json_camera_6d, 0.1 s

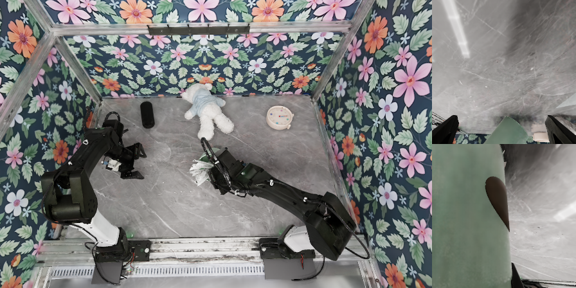R -16 136 877, -49 18 85, 43 90 5, 11. L -304 93 932, 40 47 79, -5 -85 53, 96. Camera 941, -1 -50 -87
{"right": {"position": [-0.016, 0.136, 0.877], "rotation": [0.763, -0.387, 0.518, 0.426, 0.904, 0.048], "gripper": 0.011}, "left": {"position": [-0.304, 0.093, 0.932], "rotation": [-0.914, 0.251, 0.318, -0.049, -0.848, 0.528], "gripper": 0.096}}

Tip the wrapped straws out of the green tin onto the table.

{"right": {"position": [-0.060, 0.113, 0.883], "rotation": [0.777, -0.469, 0.419, 0.342, 0.875, 0.344], "gripper": 0.000}, "left": {"position": [-0.298, 0.086, 0.910], "rotation": [-0.863, 0.263, 0.431, -0.012, -0.864, 0.503], "gripper": 0.096}}
